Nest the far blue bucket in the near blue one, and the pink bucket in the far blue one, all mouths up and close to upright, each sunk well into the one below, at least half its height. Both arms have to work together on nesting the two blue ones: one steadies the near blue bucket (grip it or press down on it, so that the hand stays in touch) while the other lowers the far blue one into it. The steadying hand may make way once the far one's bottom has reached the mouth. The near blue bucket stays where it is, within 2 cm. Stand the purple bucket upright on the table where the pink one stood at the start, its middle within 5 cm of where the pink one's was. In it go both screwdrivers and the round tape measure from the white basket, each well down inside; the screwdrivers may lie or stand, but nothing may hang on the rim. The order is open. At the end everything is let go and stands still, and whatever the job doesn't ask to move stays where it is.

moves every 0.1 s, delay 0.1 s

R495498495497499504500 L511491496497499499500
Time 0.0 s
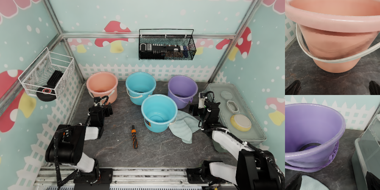C549 R592670381506536593599489498093 L435685386486532594599496516093

R491495490495499508500 L521483493494499499500
R487492486493498512500 L530472494493497498489
R484484486494498514500 L530465498492496497489
R481483487494497516500 L526471499489493498494
R484488490494497513500 L514487496488493499500
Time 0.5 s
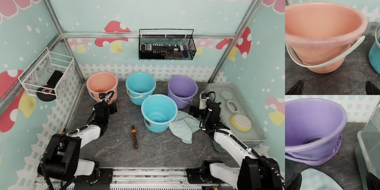C549 R589669376501544590600500499093 L448673386489537592599494514083

R485492490493498513490 L513490497487492499486
R484492489492497514490 L514488500486492499486
R482489488493497515495 L520476505487493499493
R484487491495497512500 L516481505490494499500
R484487491495497513492 L513489506489494500487
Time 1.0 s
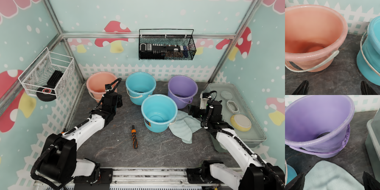C549 R585669372492553585599517499082 L459662389487548587598493518067

R484488490494497514492 L513494509486494500487
R483487489493497515500 L520486516486495500492
R486487491496497512500 L515485512490495500500
R486487491495498513492 L514488512490495500495
R486488490495498514492 L515494514487495500495
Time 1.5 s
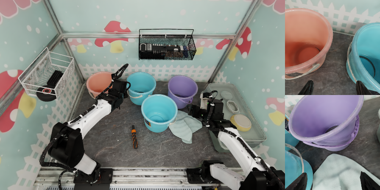C549 R581668369483558580596530499073 L466656395486557581597492522054

R484485490494497516500 L521493522486495500500
R487485492496498513500 L516496514489496500500
R485484490494497515492 L516502512488497501500
R483485487492497518492 L517508513487497501500
R486485490494498515500 L514507512490497501500
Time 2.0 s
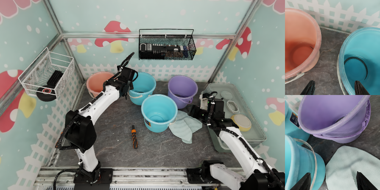C549 R575667365471562573589545498062 L475652406485566574596493526052

R484486488493497518492 L508510502492498501500
R482486485491497520492 L500510492493499502500
R479484483489497523494 L499503495496499501500
R478483483489496523500
R483485487492497518500
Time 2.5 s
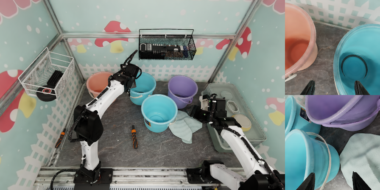C549 R569665360455562564577564492052 L476654406483570569596496528052

R485486488493497517500
R486487490494497515500 L501503500
R486487491494497514500 L501503500
R487487492495498513500
R491487494497498510500
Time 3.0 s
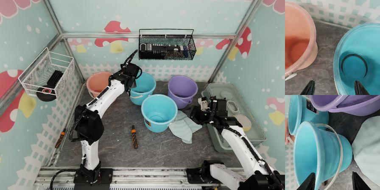C549 R565664356444560557565575486052 L477655406483571568596497528052

R491488495498498509500
R491489494497498509500
R491489494497498510500
R492490494497498508500
R494491496499499506500
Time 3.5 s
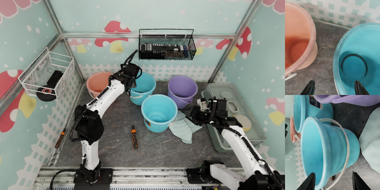C549 R562663355437556554558580483052 L477654406483571568596497528052

R497493497500499504500
R498493498501499503500
R498493498
R498493498
R499494499
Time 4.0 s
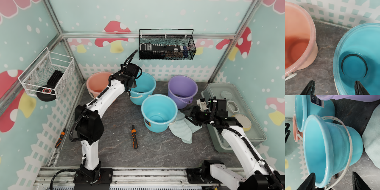C549 R561662354436555553555581482052 L477654406483571568596497528052

R499495500
R500497500
R500498501
hold
hold
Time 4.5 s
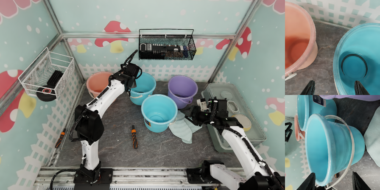C549 R561661354435554553555582483052 L477654406483571568596496528052

hold
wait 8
R493504503 L499508506
R487509506 L499517513
R482513510 L497525518
R481519511 L497533519
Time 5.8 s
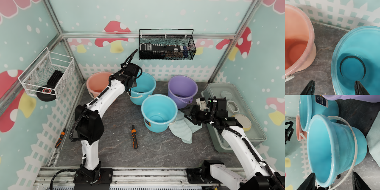C549 R558660355434552554554583486052 L478655409484569570596494528052

R485523511497502499500 L495535516
R489520511498503499500 L494531513
R491517509499503499500 L496526510
R492516508 L497523508
R494516506 L497522507
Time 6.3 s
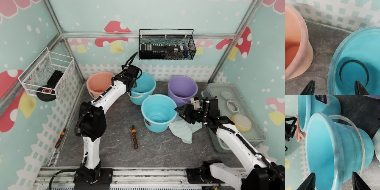C549 R553664359434553554554583486052 L477661414483569570596495528052

R494516505 L496524506497502501500
R495516504 L495524505497501501500
R494516503 L495525505496501501500
R495516503497501499500 L496522504496501501500
R496515501497501499500 L496520502496501501500
